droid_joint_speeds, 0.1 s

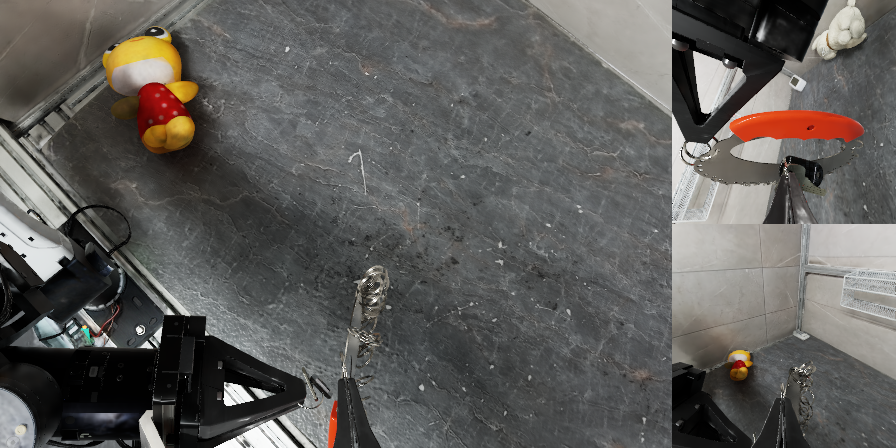R joints 77 49 57 -14 25 2, 137 -22 394, 61 79 -9, 79 -61 0, 1. L joints -93 52 52 -18 -46 48, 107 14 332, 67 -70 -23, -50 -20 -84, 2. Camera 145 -2 750, 19 18 -97, 70 -71 0

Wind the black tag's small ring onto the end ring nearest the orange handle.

[0.02, 0.00, 0.00, 0.00, 0.02, 0.02, 1.00, 0.03, -0.01, 0.07, 0.13, -0.15, 0.04, 1.00]
